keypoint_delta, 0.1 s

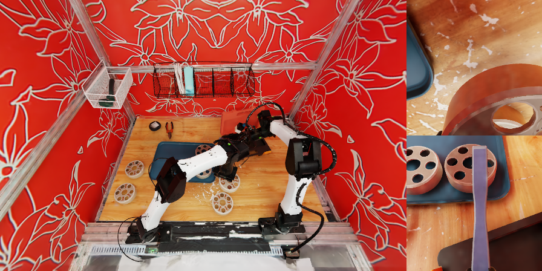R 182 733 555, -75 65 8, 11 0 99, 12. L 85 769 357, -1 100 0, 92 1 -40, 42. Camera 865, -2 77 64, 100 2 0

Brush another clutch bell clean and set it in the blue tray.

R483500480501500514499499490 L455482508492499511533502497
